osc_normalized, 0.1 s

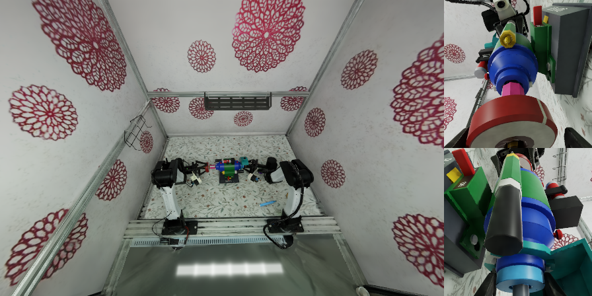R 357 -99 105, 28 96 -6, 20 1 98, 39. L 349 169 100, 17 -99 0, 14 3 -99, 81. Camera -137 65 878, 65 -1 -76, -2 -100 0

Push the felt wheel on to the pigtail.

[0.000, 0.000, 0.000, 0.000, 0.000, 0.000, 1.00, 0.000, 0.000, 0.000, -0.004, 0.005, 0.005, -0.76]
